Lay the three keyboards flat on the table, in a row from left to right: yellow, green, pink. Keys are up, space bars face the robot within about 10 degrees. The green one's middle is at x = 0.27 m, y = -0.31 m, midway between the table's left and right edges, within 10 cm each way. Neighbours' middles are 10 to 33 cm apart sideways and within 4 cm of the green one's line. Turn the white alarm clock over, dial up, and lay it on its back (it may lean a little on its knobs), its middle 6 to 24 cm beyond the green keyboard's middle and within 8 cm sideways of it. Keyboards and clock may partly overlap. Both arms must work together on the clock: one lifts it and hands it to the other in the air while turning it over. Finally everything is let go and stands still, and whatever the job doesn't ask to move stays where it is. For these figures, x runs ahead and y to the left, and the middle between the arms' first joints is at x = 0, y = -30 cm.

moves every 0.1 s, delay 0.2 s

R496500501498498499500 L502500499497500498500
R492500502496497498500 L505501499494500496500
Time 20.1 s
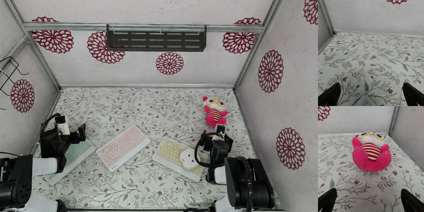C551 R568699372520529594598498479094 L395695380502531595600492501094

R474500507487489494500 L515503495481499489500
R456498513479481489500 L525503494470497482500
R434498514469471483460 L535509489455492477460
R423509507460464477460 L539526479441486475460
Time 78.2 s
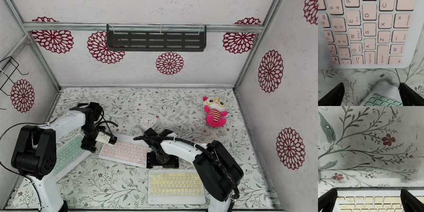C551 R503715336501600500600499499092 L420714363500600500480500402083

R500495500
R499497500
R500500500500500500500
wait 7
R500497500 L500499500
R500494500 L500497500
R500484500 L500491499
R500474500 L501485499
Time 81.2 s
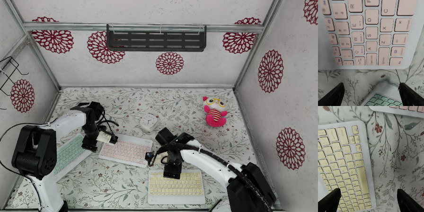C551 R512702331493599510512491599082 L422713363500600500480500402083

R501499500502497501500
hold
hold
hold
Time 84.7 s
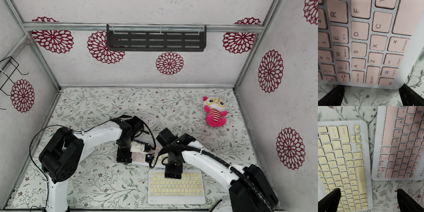C551 R513702331492599512507489599082 L461719351497600501501501400083

L526503499499493498500
L519502499499494499500
L508496500499496499500
L501490501
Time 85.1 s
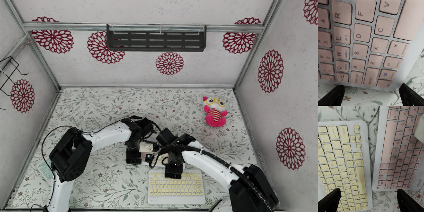C551 R513702331492599512507489599082 L469719350498600500507501400083

L496486501
L493481502
L493480502
L493481503
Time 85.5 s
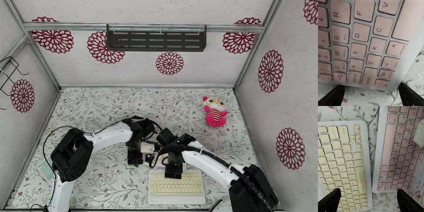C551 R513702331492599512507489599082 L470718349498600499510499400083

L495484505
L496489505
L496493504
L497495505
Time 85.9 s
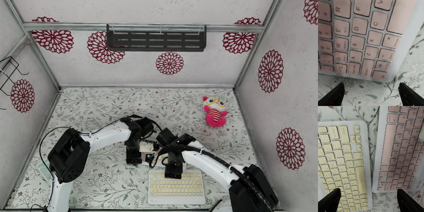C551 R513702331492599512507489599082 L469716348498600499510499401083

L500500500500500500500
hold
hold
hold
L498500501
L499500501
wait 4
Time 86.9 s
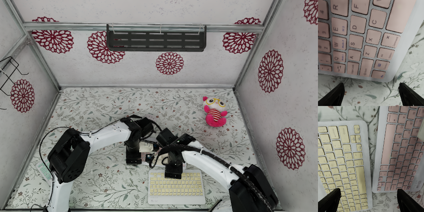C551 R513702331492599512507489599082 L469716348498600498510498401083

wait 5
R505500500 L500497501
R510501500499500499500 L500494501
R534502498499499497500 L500487501
R554502496498497495500 L500480501
R574503485496495493500 L492475506501499500500
R581503476494491493500 L483472510501497500500
R576505463492488493500 L455477520501493500500
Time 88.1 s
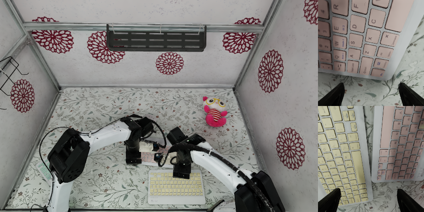C551 R525703331494599512511489599082 L469715348498600498510498401083

R567506454491486494500 L431482529502490500500
R545506457491485496500 L409489528501487501500
R530505464491486498500 L400494522501487502500
R513504477493488499500 L402497513501489502500
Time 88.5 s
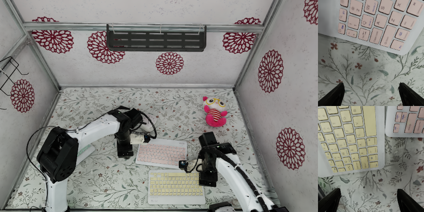C551 R550704322500600508511492599082 L455709355499600499520499402083

R505503486494491500500 L404497506502490502500
R500502491496493500500 L407497496503490503500
R499502494496496500500 L409497489503490503500
R499502495497497500500 L414497479502490503500
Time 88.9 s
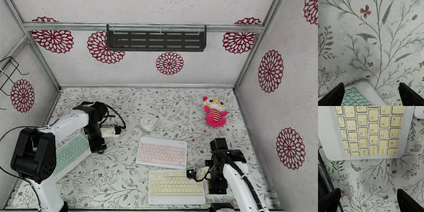C551 R555704316501600504503496600082 L422709358499600497539498408083

R499502495497498500500 L417497474501491503500
R499502496497498500500 L423498465500491503500
R500501497 L428499459500491503500
R500501498 L436499451499490503500
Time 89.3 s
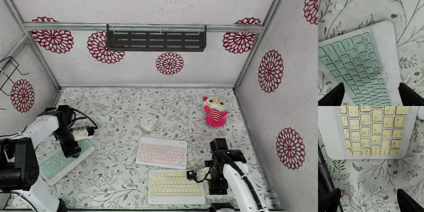C551 R555704315501600503501497600082 L396708353498600498553499415083

L442499446499490503500
L451500444498491503500
L458501443498491503500
L471506454498494502500
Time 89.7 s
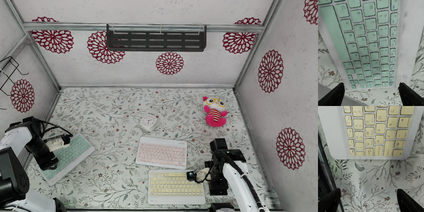C551 R555705314501600501500499600082 L372708335497600497568500427083

L481510465498497502500
L491513482
L495515492
L496511497
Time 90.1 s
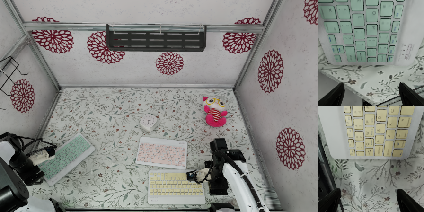C551 R555705314501600501500499600082 L363710321496600495575500434083

L496508498
L496505498
L497504497
L498504496
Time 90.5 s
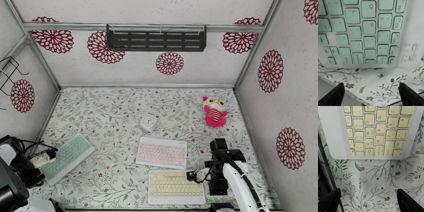C551 R555705314501600501500499600082 L362713321495600496574501433083

L499504495
L499504495
L500504495
L500503496
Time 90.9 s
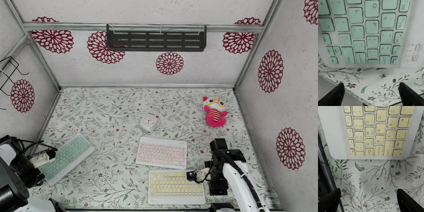C551 R555705314501600501500499600082 L362713321494600497574502433083

L500501498
hold
hold
hold
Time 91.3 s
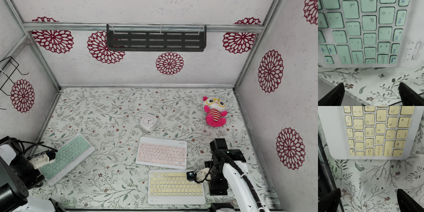C551 R555705314501600501500499600082 L362714320495600495574501433083

L501501500
L500503500
L500509500
L500513500
L500517501
L498518502
L499516505502500500500
L500513506
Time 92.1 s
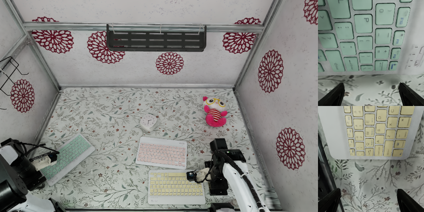C551 R555705314501600501500499600082 L362717319496600493574499433083

L504513511504500498500
L510511515505499496500
L519508522506499495500
L527505530507499494500
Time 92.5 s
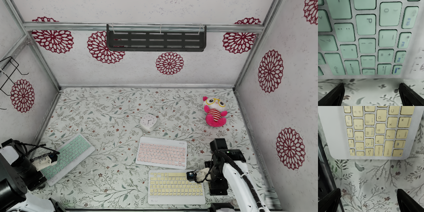C551 R555705314501600501500499600082 L362719319495600494574500433083

L535502539507499493500
L538504542507497493500
L538504543507496493500
L536501542506495494500
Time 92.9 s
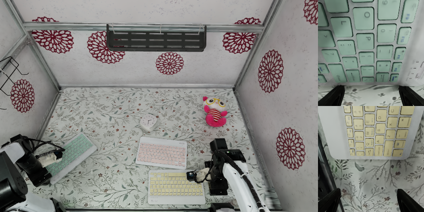C551 R555705314501600501500499600082 L367719325495600495572500431083

L535500541506494494500
L541502549507493494500
L546503555507494494500
L538503544506493494500
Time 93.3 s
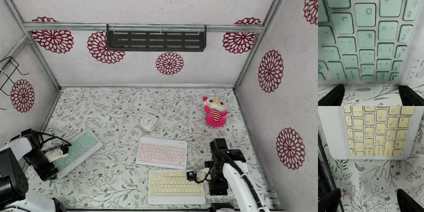C551 R555705314501600501500499600082 L373719332495600495572500430082

L534504542506491494500
L540505549505492495500
L538504543505493495500
L534505539505493495500
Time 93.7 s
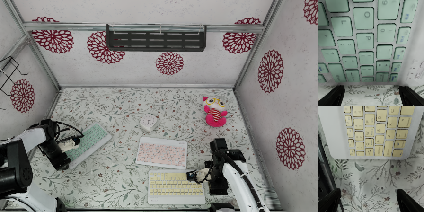C551 R555705314501600501500499600082 L381719341495600495572500430082

L534502539505494495500
L542503548506494495500
L546504553506495495500
L539503542505495494500
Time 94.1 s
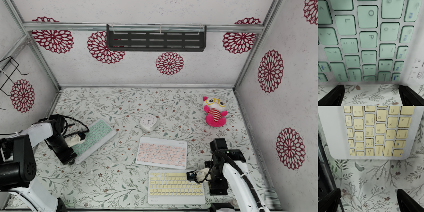C551 R555705314501600501500499600082 L388719350496600495573500432082

L526502528503494495500
L521500523503495496500
L514492514504496497500
L508485507503497497500
